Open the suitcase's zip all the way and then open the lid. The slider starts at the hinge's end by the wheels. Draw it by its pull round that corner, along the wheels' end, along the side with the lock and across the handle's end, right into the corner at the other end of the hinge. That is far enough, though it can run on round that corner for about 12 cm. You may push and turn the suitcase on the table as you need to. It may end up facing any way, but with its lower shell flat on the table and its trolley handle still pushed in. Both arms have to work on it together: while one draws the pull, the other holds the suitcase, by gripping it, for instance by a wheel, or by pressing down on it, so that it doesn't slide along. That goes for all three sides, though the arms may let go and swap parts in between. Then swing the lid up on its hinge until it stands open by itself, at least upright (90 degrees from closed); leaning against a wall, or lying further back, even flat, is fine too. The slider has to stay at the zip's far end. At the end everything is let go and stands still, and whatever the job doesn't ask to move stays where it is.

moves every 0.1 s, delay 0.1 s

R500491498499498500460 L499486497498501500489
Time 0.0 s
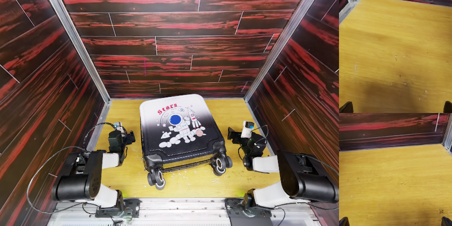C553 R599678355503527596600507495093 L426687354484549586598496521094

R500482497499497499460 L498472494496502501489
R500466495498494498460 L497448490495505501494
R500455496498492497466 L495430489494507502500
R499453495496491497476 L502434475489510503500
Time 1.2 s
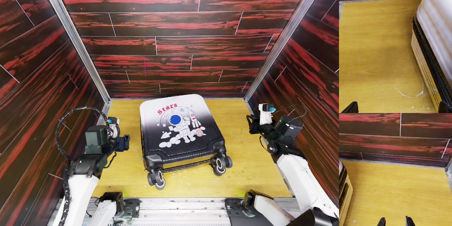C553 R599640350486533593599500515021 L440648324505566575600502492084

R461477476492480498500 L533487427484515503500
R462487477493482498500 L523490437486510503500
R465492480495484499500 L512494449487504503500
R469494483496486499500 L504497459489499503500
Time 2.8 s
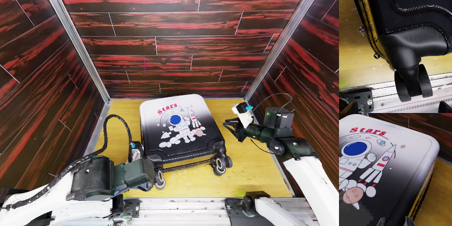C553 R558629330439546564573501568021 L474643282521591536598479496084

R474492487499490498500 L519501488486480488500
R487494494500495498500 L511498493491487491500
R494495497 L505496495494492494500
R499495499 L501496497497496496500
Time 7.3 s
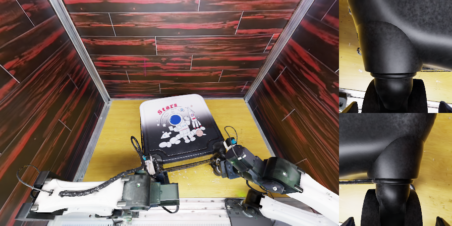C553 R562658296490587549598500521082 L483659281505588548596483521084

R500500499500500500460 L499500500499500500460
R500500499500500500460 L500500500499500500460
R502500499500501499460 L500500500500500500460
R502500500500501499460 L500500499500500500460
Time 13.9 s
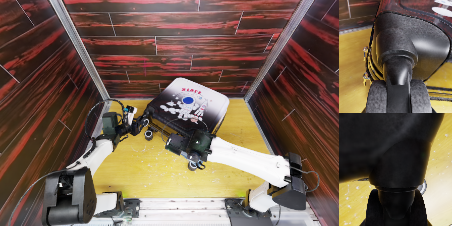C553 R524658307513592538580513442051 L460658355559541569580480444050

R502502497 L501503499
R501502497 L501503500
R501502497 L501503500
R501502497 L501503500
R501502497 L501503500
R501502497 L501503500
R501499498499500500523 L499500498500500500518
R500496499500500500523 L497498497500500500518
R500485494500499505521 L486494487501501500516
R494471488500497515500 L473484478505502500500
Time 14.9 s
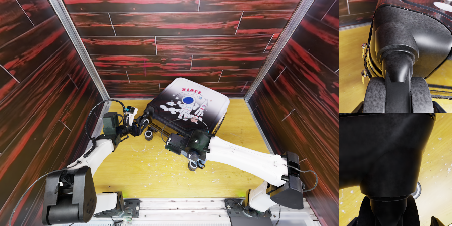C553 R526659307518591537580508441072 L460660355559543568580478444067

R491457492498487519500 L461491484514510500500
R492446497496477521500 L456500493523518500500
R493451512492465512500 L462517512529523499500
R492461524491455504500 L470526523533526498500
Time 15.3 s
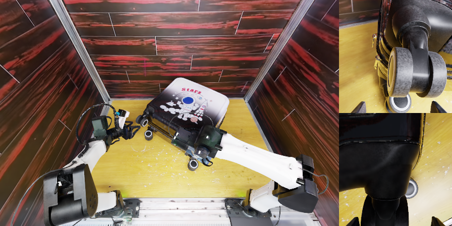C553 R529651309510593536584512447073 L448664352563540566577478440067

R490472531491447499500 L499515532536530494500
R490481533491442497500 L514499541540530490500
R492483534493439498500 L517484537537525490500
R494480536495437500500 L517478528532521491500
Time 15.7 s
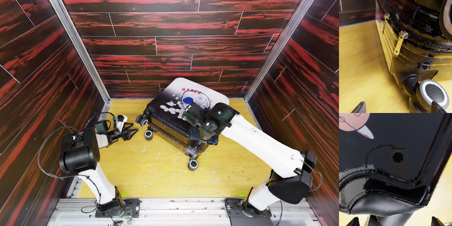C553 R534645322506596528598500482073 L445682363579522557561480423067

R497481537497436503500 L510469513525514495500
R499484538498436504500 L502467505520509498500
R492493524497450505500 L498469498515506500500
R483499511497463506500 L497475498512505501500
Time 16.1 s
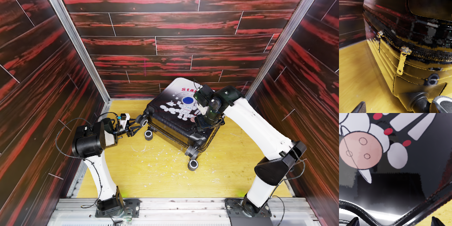C553 R543644335502598519595492530073 L449681368586508550551489414067

R476497501499476508500 L497481498509504501500
R473493498501483510500 L496483498508503501500
R474493498501489511500 L497486498507503501500
R475493498501491511500 L497489499505502501500
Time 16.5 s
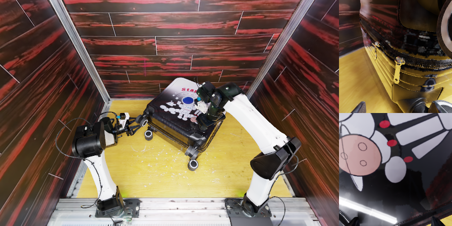C553 R544645338501599516587491548073 L450678368588505547548494412067

R475493499501493511500 L497492500503500501500
R475493499501494511500 L496494501
R477493500502495510500 L497496500
R481493500502496509500 L498497500
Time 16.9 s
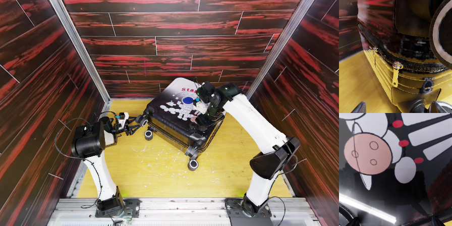C553 R542645337498599514585494552073 L449676368589504546546497411067

R487492503503498507500
R493493504503500505500
R497494504503501503500 L500503500
R500497502 L500503500
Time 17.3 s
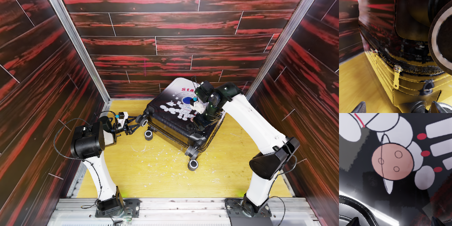C553 R538644336492599514584499555073 L449675368588504547547498412067

R501497501 L500502500
R502498500
R502498499
R502498499
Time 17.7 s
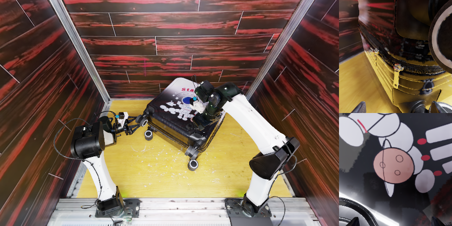C553 R538644337491598515584500555073 L449675368588504547547497412067

R502498500
R502498499
R502498499
R502498499
R502498499
R502499499
hold
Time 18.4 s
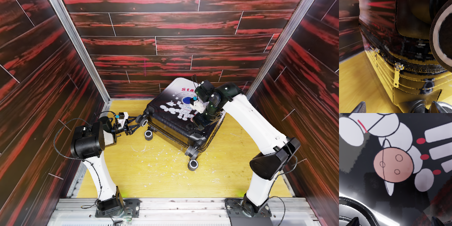C553 R538644337491598515584500554073 L449676368588504547547497412067

hold
hold
R501502500
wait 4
R500504500 L507499504501502499460
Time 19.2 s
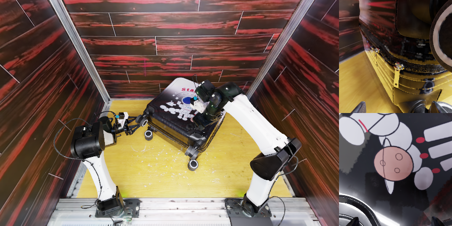C553 R538643337490598516584500554073 L449676368588504547547497412067

R500506500 L513499509501504498460
R500507500 L519499513502504497472
R499505502 L521502515501505497493
R499501503502500501500 L518505512499503497500
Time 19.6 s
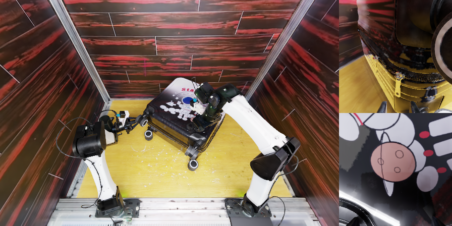C553 R538646336492599513584500554073 L452674370589502545545500411023

R498503503 L514505510498502498500
R498504503 L511504509
R498505503 L511506509
R499505503500500499500 L511508509
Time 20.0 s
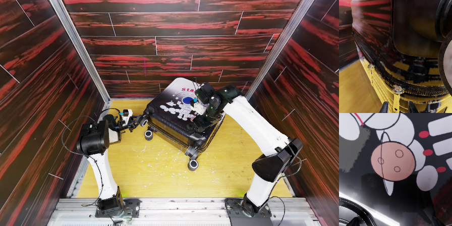C553 R538646336491598515584500554073 L456673371591501542542500409021

R499506503 L510508509
R499509503 L507509508
R499511503 L505510507497500499500
R499511503 L503511505497500499500
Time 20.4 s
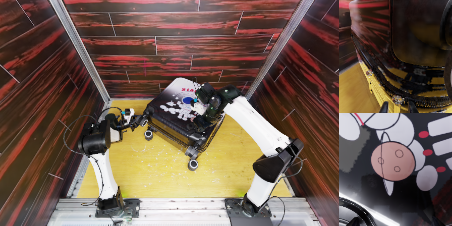C553 R538646336491598515584500554073 L458672373591500542542501409021

R499511503 L503511505497500499500
R499511503497500498500 L503511504497500499500
R499511503497500498500 L503510504497500499500
R499511503497500498500 L503509503
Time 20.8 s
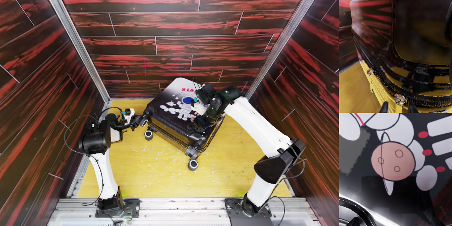C553 R538646336490598516584500554073 L458674373590500543543500410021

R498510503497500498500 L502504502
R498510502497500498500
R499510502498500498500
R499510502
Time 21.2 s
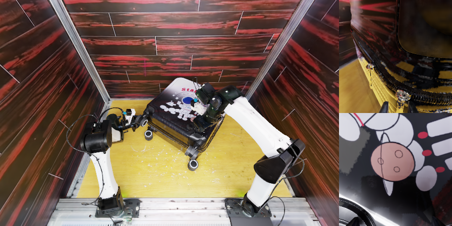C553 R538646336490598516584499554073 L459675374591501543543497410021

R499510502
R499510502
R499510502
R499510502
R499510502
R499511502 L500500500500500500495
R500512501 L501500500500500500495
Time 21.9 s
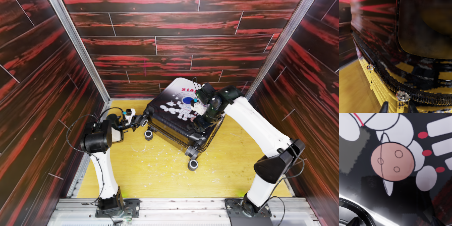C553 R538646336490598516584499554073 L459675374590501543543498410020

R500513500 L501500500500500500494
R500514500 L501500500500500500494
R500515500497500498500 L500500493500500499494
R500514500496500498500 L499500485501500498495
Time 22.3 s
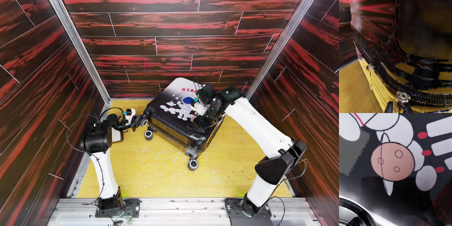C553 R538646336490598517584499554073 L459675374591501542542498409012

R500514500496500498500 L500500480501499498495
R500514500496500498500 L501500476500499498495
R500515500496500498500 L505500473499499499495
R500514500496500498500 L508500471498498499495
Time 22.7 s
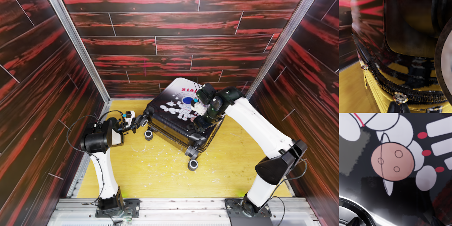C553 R538646336490598518584499554073 L459675370589498546546500411008

R500514500496500498500 L511500471497495500507
R500514499496500498500 L512500472497493500500
R500514499496499498500 L514500475497488501500
R499514499496499498500 L516500478497483502500
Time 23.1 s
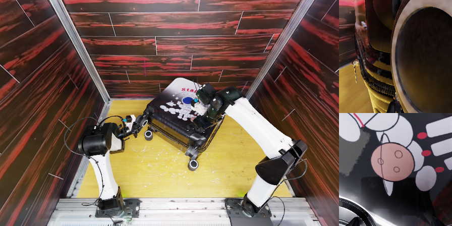C553 R538646336490598518584499554073 L460675364583498555555497417009

R499514500496500498500 L520500479499481504500
R499514500496500498500 L522500482499480505500
R499514500496500498500 L522500487498480504500
R500514500496500498500 L522500489497479504500
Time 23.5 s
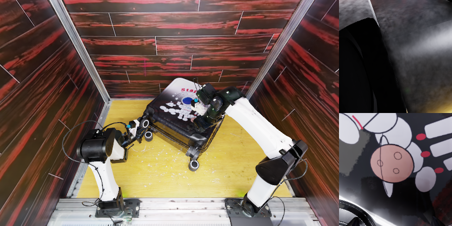C553 R539646336489598518584499554073 L465675357571502570570498429009

R500514500496500498500 L523500488497483503500
R500515499496500497500 L523500487497487503500
R500515499495499497500 L527500483497492502500
R500514498495499497500 L534500478497495502500
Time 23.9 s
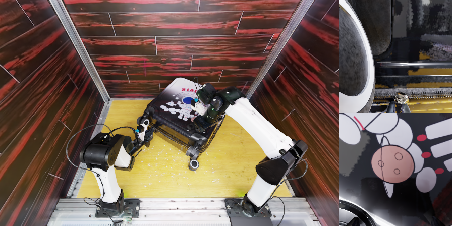C553 R538646336489598518584499554073 L474675352561506579580499439008

R500514498495499497500 L541500473498498502500
R500514498495499497500 L545499469
R500514498495499497500 L547499468
R500514498495499497500 L547499467498502501500
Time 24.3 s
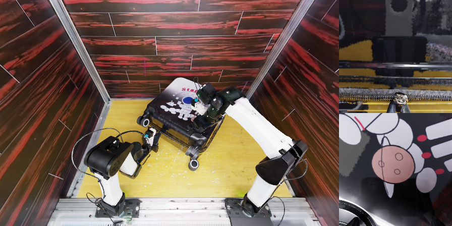C553 R538646337489598518584499554073 L485675345556508583583500444009

R500514498495499497500 L548499466499503501500
R500514498495499497500 L548499466499503500500
R500514498495499497500 L547499466500503500500
R500514498495499497500 L546498467
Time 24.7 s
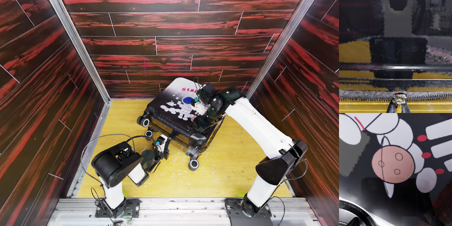C553 R538646337489598518584499554073 L500675335556509583583500444009

R500514498495499497500 L545498467
R500515498495499497500 L545498467501503500500
R500514498495499497500 L545498467502503499500
R500514498495499497500 L545498467503503499500
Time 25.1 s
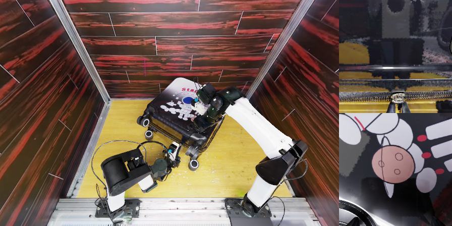C553 R538646337489598518584499554073 L514675325556509582583500444009

R500515498495499497500 L540498471504498499500
R500514498495499497500 L534498475504494499500
R500515498495499497500 L528498482505486499500
R500514498495499497500 L525498487505479499500
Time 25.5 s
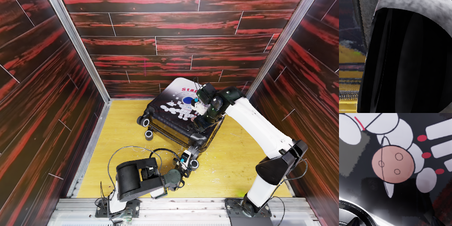C553 R538646337489598518584499554073 L527675316553505585585500447008

R500515498495499497500 L521497493505473499500
R500514498495499497500 L516498496505470500500
R500515498495499497500 L512498499503472502500
R500514498495499497500 L512498501502475502500
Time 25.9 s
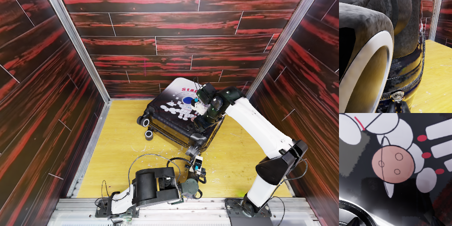C553 R538646337489598518584499554073 L537675314531498595595500469008

R500514498495499497500 L512498503501483503500
R500514498495499497500 L514498505500490503500
R500515498495499497500 L509498503500496503500
R500515498495499497500 L504498502500498503500
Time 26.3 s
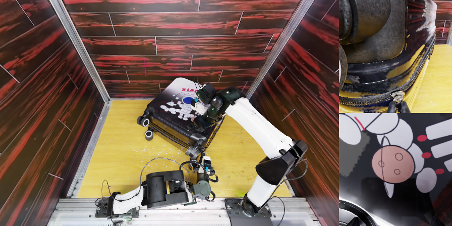C553 R538646337489598518584499554073 L542675315514497599599500485008

R500514498495499497500 L502498501
R500515498495499497500 L502498501
R500515498495499497500 L502498500
R500514498495499497500 L502498500
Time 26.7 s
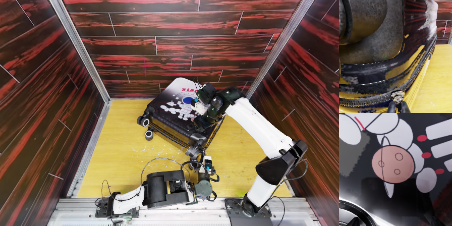C553 R538646337489598518584499554073 L543675315514497599599500486008

R500514498495499497500 L501498500
R500514498495499497500 L501498500
R500514498495499497500 L501498500
R500515498495499497500 L501498500
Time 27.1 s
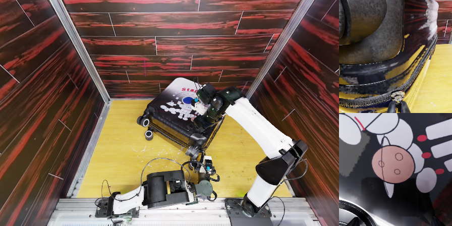C553 R538646337489598518584499554073 L543675316513497599599501487008

R500514498495499497500 L501498500
R500514498495499497500 L501498500
R500514498495499497500 L501498500
R502505496499499499495 L500498494500501501540
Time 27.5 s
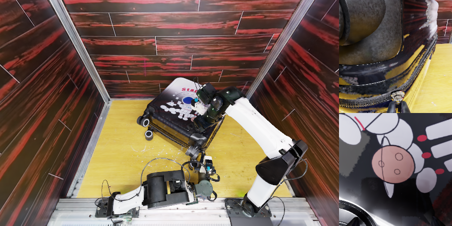C553 R538646337489598518584499554073 L543675316513497599599502487008

R504496494502499502495 L499499488500501501540
R510485491508500505494 L495499472497506499540
R515475488513501508494 L488499460493511498536
R519471485517501510494 L478495454487516499527
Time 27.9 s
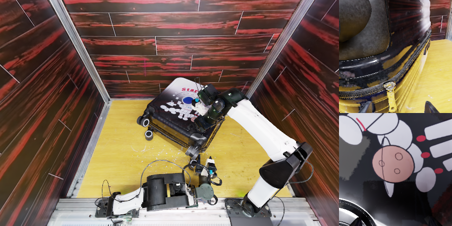C553 R539646336487597522584499554066 L543675310518499598598509482064

R522468487521502512494 L474490455483518497510
R521469493526503515494 L469488466478517499500
R520473497528503515494 L466494474475516503500
R519476500529503515494 L462496486473513509500
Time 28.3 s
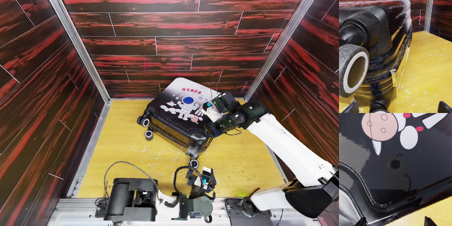C553 R548644328481592534587499550057 L537665296537511592593504463082

R517476502530503515494 L459496492472512514500
R517475503530503516494 L459495499471510518500
R517473502530502516494 L462491505471509519500
R512472504527501514494 L471492513470506520500
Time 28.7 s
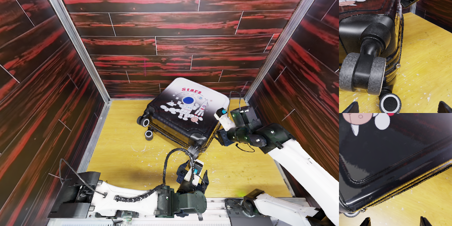C553 R557645325475581554590499543049 L528654294548535581586501448082

R506471504524499512494 L477497517469505521500
R498472506519497509494 L490517524471504521500
R495475506514497506494 L500533528473504520500
R494476505511497505494 L504546521479503516500
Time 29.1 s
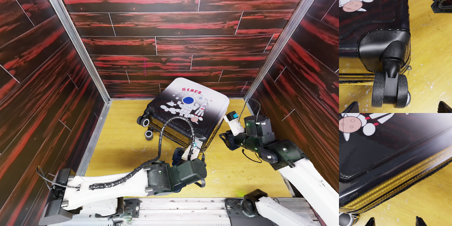C553 R561644325471570566592500540040 L525646304544559567583500445082

R494478503510497504494 L505544513485502511500
R495479502509497503494 L503526503491501504500
R495480501508497503494 L503510501495499499500
R497482501507498503494 L501503502497497497500
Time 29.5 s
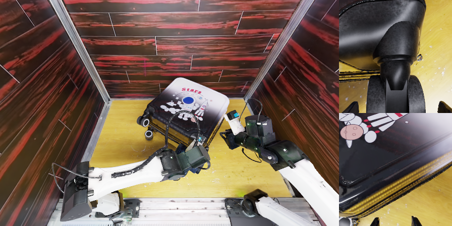C553 R561642326470567568591500540032 L526658308538574556580504440082

R498486501505498502494 L500502504498496497500
R498490501503499501494 L499502505498495497500
R499494501502499501495 L499502505498495497500
R499495501 L499501505499495498500
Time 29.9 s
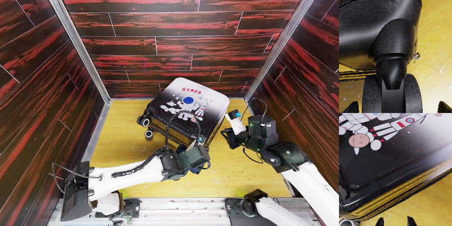C553 R560639326468563570591500542023 L527658308538575555580504440082

R500496501 L500501503499496498500
R500497500 L501501502499497498500
hold
hold
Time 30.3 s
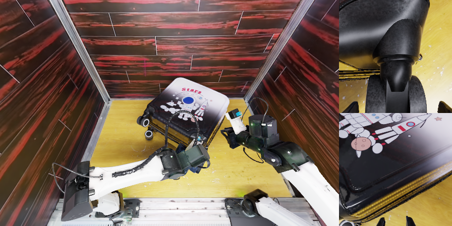C553 R560638326467562571590500543022 L526658308538575555581502442082

hold
hold
hold
hold
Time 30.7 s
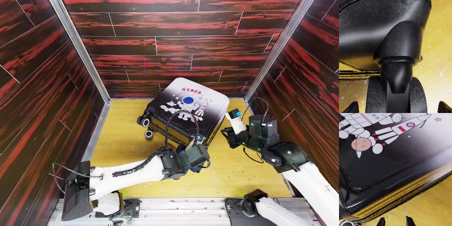C553 R560638326467562571590500543022 L526658309538575555582501443082

R493505490501501501500 L499501500501501501460
R486509480503501501500 L498501500501501501460
R477517466506503503500 L498502500501501501460
R475524460507507503500 L500502498500501500460
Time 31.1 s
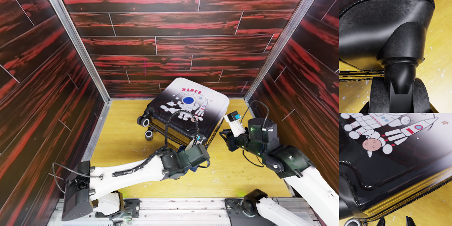C553 R555637321463559572589499546022 L526658309537574556582501443054

R476528460508511504500 L494502498500503500460
R479526466509516505500 L488502498500504500460
R482530476512520506500 L478502497500507500490
R483535483515523507500 L467502496500509502490
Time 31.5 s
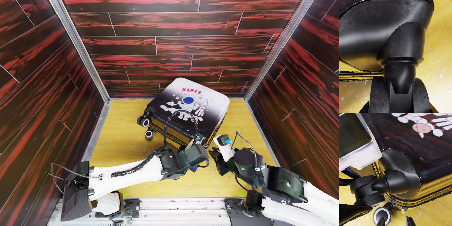C553 R541645303455552572585499553022 L526658309540574555582499443054

R484541494518524509500 L458502496501511504490
R482543500520524511500 L455502495501512506490
R481542505522522514500 L456502495502512505490
R478538505523519517500 L457502495502511505490
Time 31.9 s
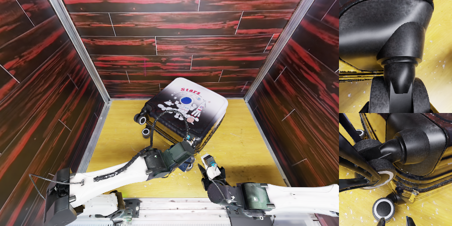C553 R532663296464543583590492543022 L517658309545573551577496437054

R481525504520515518500 L463501495502510505490
R485513504517512519500 L468501494502509504490
R492494504512510519500 L479501494501507504490
R500490503509508514500 L486501494501505503490
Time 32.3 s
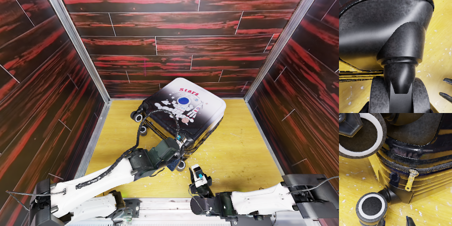C553 R524677297470526592594492533022 L507658309548574548572498431054

R507490503506506508500 L491501494501504503490
R510496502505505502500 L492501495501503502490
R512502502504504498500 L492501495501504502490
R512504501503504496500 L492501494501504502490
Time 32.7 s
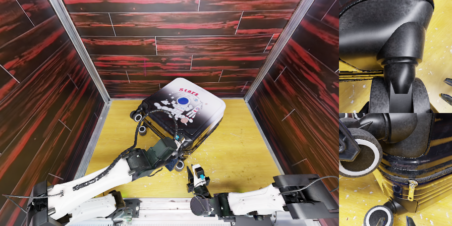C553 R522673297470519593595503530022 L506658309548574547572498430054

R510505501502503496500 L493501495501503502490
R506504501502502496500 L496501495500502502490
R505505501501501497500 L499501496
R503504500 L500501496
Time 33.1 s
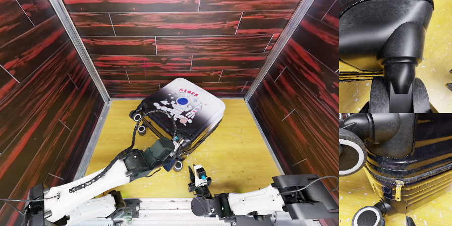C553 R524674298473517595596500527022 L504658308547574548571501429054

L500501497
L500501498
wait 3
R496501508
R494503517
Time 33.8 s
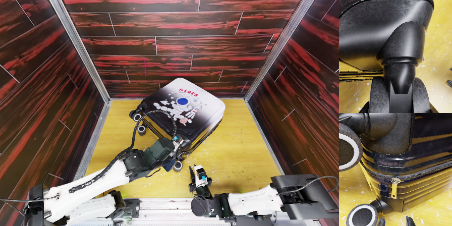C553 R525674298474517595596499527022 L504658308547574548571501429054

R494504515
R492504516499497501500
R489501514499496502500
R488502515499496502500
